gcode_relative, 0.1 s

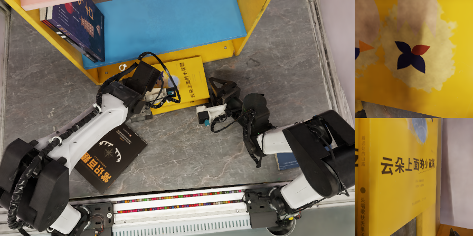R 367 -140 46, 78 52 -35, 38 5 92, 58. L 356 101 30, 32 5 -95, -94 -10 -32, 89. Camera 142 -7 756, 18 -1 -98, -9 -100 0

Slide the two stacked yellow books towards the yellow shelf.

T1 G91 G1 X-0.4 Y-0.4 Z0.0
T2 G91 G1 X0.0 Y0.0 Z0.0 A0.0 B0.0 C0.0 S89.5
